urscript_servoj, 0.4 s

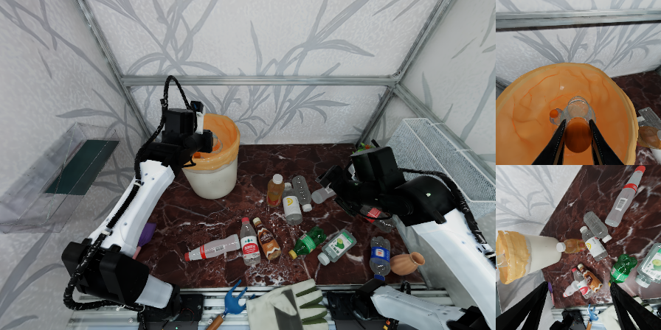R joints 25 68 82 -65 1 65, 266 -184 299, 58 25 -78, -46 -68 -57, 82. L joints -12 89 92 -32 -1 -2, 462 203 341, 85 -16 -50, -18 -98 1, 30. Camera -49 59 795, 64 0 -77, -1 -100 0
servoj([0.4420, 1.1785, 1.4230, -1.1392, 0.0182, 1.1346]) # right
rq_move(24) # right
servoj([-0.2138, 1.5604, 1.6080, -0.5567, -0.0209, -0.0339]) # left
rq_move(172) # left

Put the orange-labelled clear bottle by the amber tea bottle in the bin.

servoj([0.2767, 1.1626, 1.3261, -1.2640, -0.0269, 0.9078]) # right
rq_move(26) # right
servoj([-0.1539, 1.8366, 1.9220, -0.8391, 0.1423, 0.0028]) # left
rq_move(255) # left
